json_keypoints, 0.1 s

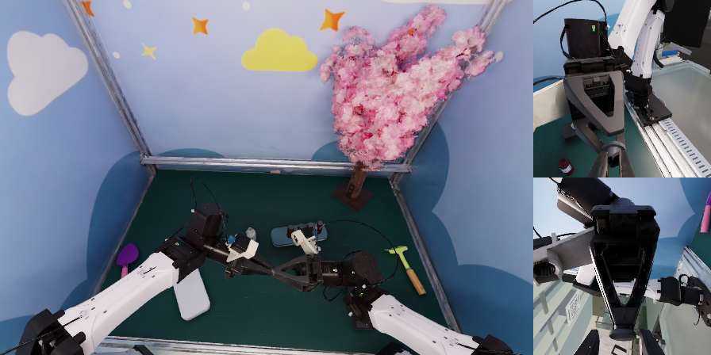R 174 -32 284, -2 99 11, 13 12 -99, 32. L 182 -6 284, -32 -93 -16, -94 33 -7, 10. Camera -56 -1 860, 68 0 -73, -1 -100 0
{"right": {"points": [176.4, -150.9, 269.9, 170.9, -34.7, 309.0, 177.4, -28.7, 258.1]}, "left": {"points": [220.3, 106.1, 303.8, 167.6, -0.8, 283.3, 196.1, -10.9, 285.4]}}

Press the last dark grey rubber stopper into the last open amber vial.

{"right": {"points": [176.4, -150.9, 269.9, 171.1, -34.5, 307.1, 177.2, -29.0, 260.0]}, "left": {"points": [220.4, 106.1, 304.0, 172.6, -2.6, 283.8, 191.4, -9.3, 285.2]}}
